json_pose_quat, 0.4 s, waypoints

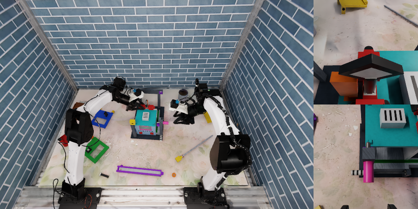R 315 -175 216, 4 71 -71, 100 -6 0, 39. L 444 11 157, -6 -87 -50, -100 7 0, 25. Camera -120 -86 875, 63 1 -78, 0 -100 -2
{"right": {"position": [0.315, -0.175, 0.216], "rotation": [0.261, -0.673, -0.633, -0.279], "gripper": 0.039}, "left": {"position": [0.444, 0.011, 0.157], "rotation": [0.368, 0.589, -0.633, 0.341], "gripper": 0.025}}

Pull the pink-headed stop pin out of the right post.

{"right": {"position": [0.320, -0.135, 0.173], "rotation": [0.259, -0.677, -0.629, -0.280], "gripper": 0.040}, "left": {"gripper": 0.000}}
